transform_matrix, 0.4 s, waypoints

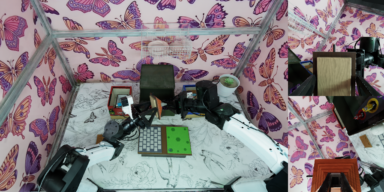R 319 -21 317, 39 84 -38, -47 -17 -87, 16. L 300 42 319, 51 -79 34, -81 -31 50, 67. Camera -123 71 906, 64 0 -77, -1 -100 -1
right matrix: 0.795 -0.466 0.388 0.319 -0.512 -0.174 0.841 -0.021 -0.324 -0.868 -0.377 0.317; gripper: 0.016
left matrix: 0.285 -0.810 0.512 0.300 0.533 -0.310 -0.787 0.042 0.797 0.497 0.343 0.319; gripper: 0.067

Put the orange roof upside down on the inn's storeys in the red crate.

right matrix: 0.801 -0.464 0.378 0.319 -0.500 -0.172 0.849 -0.021 -0.329 -0.869 -0.369 0.317; gripper: 0.009
left matrix: 0.284 -0.808 0.516 0.301 0.531 -0.316 -0.787 0.043 0.799 0.497 0.339 0.318; gripper: 0.049
